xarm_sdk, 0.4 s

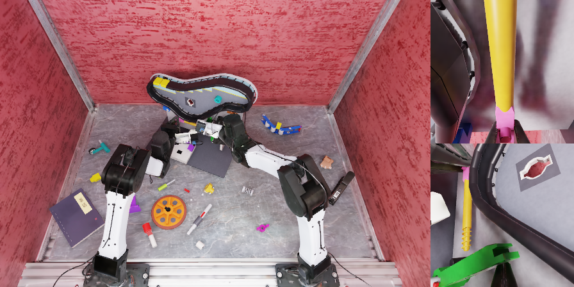R 522 -5 160, 83 42 -38, 52 -31 80, 0. L 579 155 103, 98 -21 -2, -2 0 -100, 14. Camera -132 21 962, 57 -3 -82, -1 -100 3
right.set_servo_cartesian([522.4, -4.7, 160.3, 115.4, -28.1, 104.2])
right.set_gripper_position(0)
left.set_servo_cartesian([579.4, 154.7, 102.9, -90.9, -0.1, -102.3])
left.set_gripper_position(134)

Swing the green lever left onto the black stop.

left.set_servo_cartesian([575.3, 147.0, 109.0, -90.5, 0.8, -101.7])
left.set_gripper_position(0)
